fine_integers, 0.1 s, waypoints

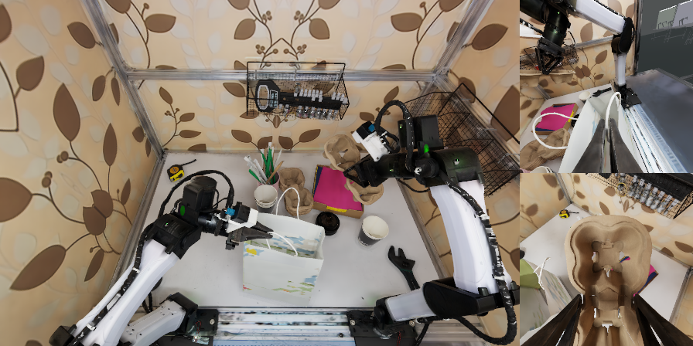R 319 -192 380, 56 42 -71, 59 -81 -1, 67. L 137 55 351, -14 -97 -19, -97 18 -16, 4. Camera -120 68 893, 63 1 -77, 1 -100 0
31927,-19218,38017,-25658,-8310,-10504,6729,13669,5485,35110,11233,-15482,11248,416

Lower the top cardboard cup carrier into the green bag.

30827,-19122,39310,-25240,-8544,-10968,5704,14257,5683,34979,10985,-16409,12100,0
